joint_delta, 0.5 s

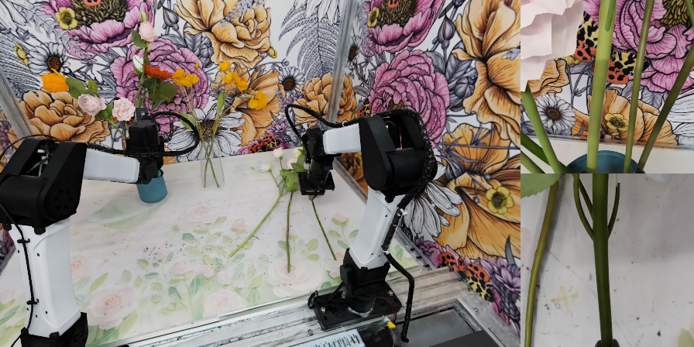R joints -1 91 58 -41 3 9, 329 -320 76, 29 -6 -96, -19 -98 0, 4. L joints -23 112 73 31 -37 3, 547 181 234, 96 25 -11, 23 -96 -15, 26. Camera -284 7 633, 80 -20 -57, -25 -97 0

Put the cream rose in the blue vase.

R490376553433523530496 L468363370516508501519
